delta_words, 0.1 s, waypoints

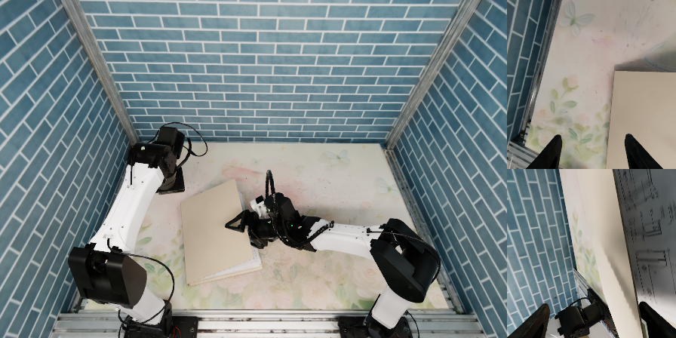R -43 772 378, -86 49 13, 48 87 -9, 79. L -257 659 462, -29 90 33, 93 19 30, 60. Camera 896, 1 78 63, 100 -1 0

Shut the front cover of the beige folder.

R right 15 down 25 away 3 tipaway 1 tipleft 3 open 1 L left 4 down 31 near 39 tipnear 6 ccw 1 tipright 7 open 1
